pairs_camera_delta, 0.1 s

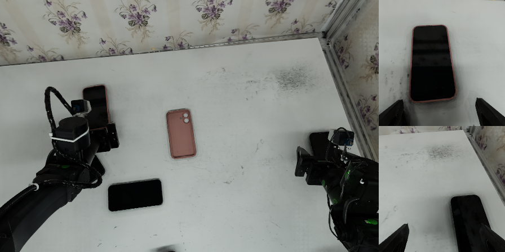R 332 67 693, 4 -54 84, 100 3 -3, 92. L -266 6 776, -6 -43 90, 99 -12 0, 92. Camera 761, 0 -37 -93

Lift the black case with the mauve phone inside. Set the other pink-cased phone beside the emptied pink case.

R: position x=+40 y=+23 z=+5 rotation rx=-1.4 ry=-1.2 rz=-5.8 grip=+1 | L: position x=-14 y=-20 z=-11 rotation rx=+4.7 ry=-3.9 rz=-3.2 grip=+1
